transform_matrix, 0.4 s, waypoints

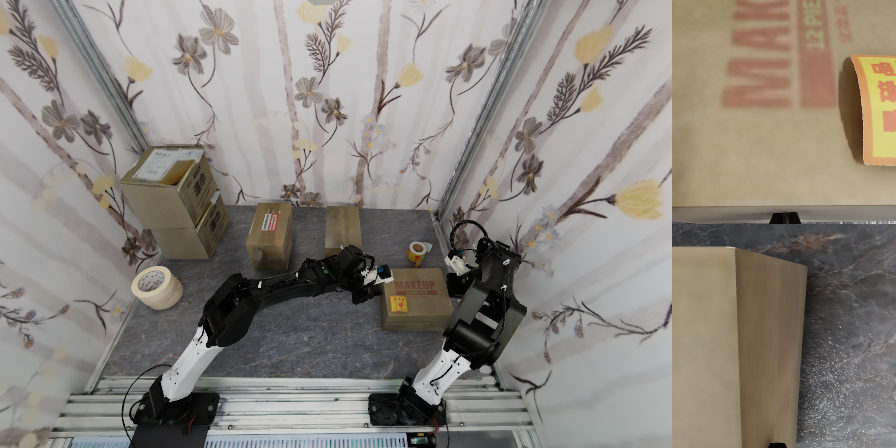R 294 -466 109, 16 25 -96, 5 -97 -24, 0. L 298 -249 97, 0 -81 -59, -100 -2 1, 0. Camera -111 -86 883, 67 -2 -75, 0 -100 3
right matrix: 0.986 0.053 0.156 0.294 0.013 -0.968 0.250 -0.466 0.164 -0.244 -0.956 0.109; gripper: 0.000
left matrix: 0.021 -1.000 0.005 0.298 -0.587 -0.016 -0.809 -0.249 0.809 0.015 -0.587 0.097; gripper: 0.000

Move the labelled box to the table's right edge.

right matrix: 0.990 0.047 0.131 0.292 0.008 -0.960 0.279 -0.471 0.139 -0.275 -0.951 0.096
left matrix: -0.025 -1.000 -0.007 0.292 -0.533 0.020 -0.846 -0.250 0.846 -0.017 -0.533 0.097
